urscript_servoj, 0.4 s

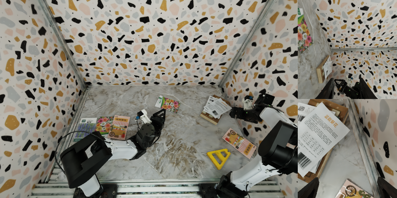R joints -33 103 73 -32 -9 -13, 383 -516 109, 49 -11 -86, -28 -96 -3, 94. L joints -53 99 40 59 -23 -90, 335 -27 211, 87 -50 0, 0 0 100, 39. Camera -55 61 795, 64 -2 -77, -1 -100 1
servoj([-0.5762, 1.7967, 1.2771, -0.5504, -0.1637, -0.2334]) # right
rq_move(2) # right
servoj([-0.9239, 1.7352, 0.6943, 1.0319, -0.3988, -1.5649]) # left
rq_move(149) # left

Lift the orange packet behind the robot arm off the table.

servoj([-0.5920, 1.8968, 1.3924, -0.8215, -0.1089, -0.6194]) # right
rq_move(1) # right
rq_move(147) # left
